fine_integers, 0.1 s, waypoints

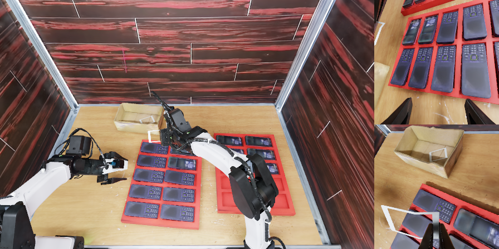R 418 16 162, 55 46 -70, 35 -89 -30, 6. L 282 176 126, 26 -71 -66, -94 -4 -33, 65. Camera -109 -79 879, 63 1 -77, 0 -100 -1
41788,1647,16181,-25452,-3283,-9176,576,28216,17605,12557,17450,-19346,10987,6521

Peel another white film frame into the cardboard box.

50613,5587,20354,-23075,-5515,-13668,0,28237,17603,12584,17379,-19410,11010,6448
